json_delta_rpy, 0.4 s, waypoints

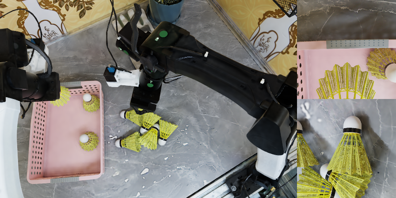R 350 -92 137, -6 29 -95, 76 -61 -23, 81. L 484 118 176, 29 -14 -95, -43 -90 0, 24. Camera 159 -3 745, 28 -16 -95, -49 -87 0

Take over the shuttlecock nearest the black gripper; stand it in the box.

{"right": {"position": {"x": -12.5, "y": 4.0, "z": -53.9}, "rotation": {"roll": -0.2, "pitch": 0.5, "yaw": -0.4}, "grip": 0.89}, "left": {"position": {"x": -1.0, "y": 9.5, "z": -52.1}, "rotation": {"roll": -0.5, "pitch": 1.9, "yaw": 0.0}, "grip": 0.20}}
